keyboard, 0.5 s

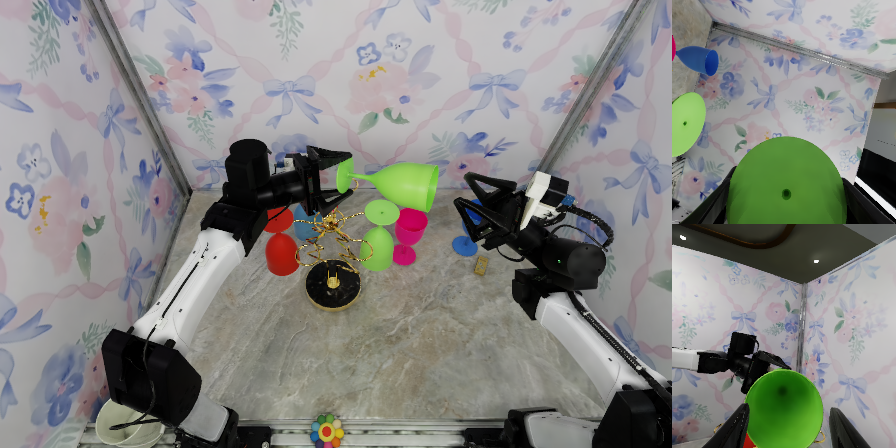R 213 433 413, -80 -45 39, 45 -4 89, 59. L 13 476 498, 92 7 38, -4 -97 26, 74. Camera 902, -1 78 62, 100 1 0

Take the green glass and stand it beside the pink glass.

L> r1 x10
